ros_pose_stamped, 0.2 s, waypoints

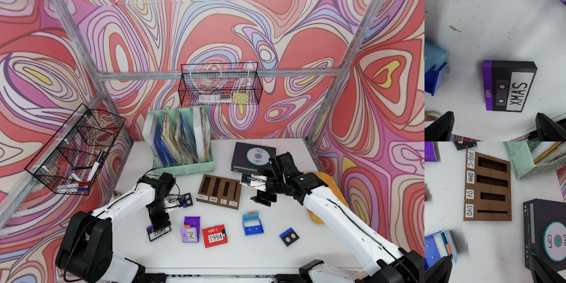R 290 -142 192, 41 45 -79, 91 -21 35, 82. L 213 263 65, -7 20 -98, -87 -50 -4, 87. Camera -89 3 843, 70 3 -71, 1 -100 -3
right_pose: {position: {x: 0.2897, y: -0.1416, z: 0.1923}, orientation: {x: -0.710, y: -0.626, z: -0.319, w: 0.037}}
right_gripper: {position: 0.0815}
left_pose: {position: {x: 0.2128, y: 0.2633, z: 0.0650}, orientation: {x: -0.861, y: 0.497, z: 0.082, w: 0.070}}
left_gripper: {position: 0.0870}

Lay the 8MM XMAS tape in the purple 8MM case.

right_pose: {position: {x: 0.2903, y: -0.1446, z: 0.1990}, orientation: {x: -0.709, y: -0.622, z: -0.331, w: 0.025}}
right_gripper: {position: 0.0817}
left_pose: {position: {x: 0.1969, y: 0.2663, z: 0.0659}, orientation: {x: -0.857, y: 0.497, z: 0.120, w: 0.062}}
left_gripper: {position: 0.0877}
